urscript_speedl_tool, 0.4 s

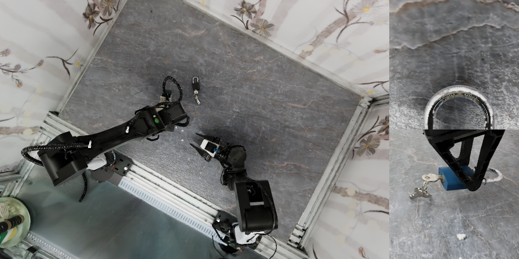R 13 868 1, -87 16 47, 48 2 88, 44. L -115 877 87, 0 99 17, 98 3 -20, 37. Camera 920, 1 100 5, 100 -1 0

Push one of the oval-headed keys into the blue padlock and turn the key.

speedl(in_tool([0.001, -0.001, 0.000, 0.00, 0.00, 0.00]), a=5) # right
rq_move(136) # right
speedl(in_tool([0.052, 0.017, 0.037, 0.00, 0.00, 0.00]), a=5) # left
rq_move(188) # left
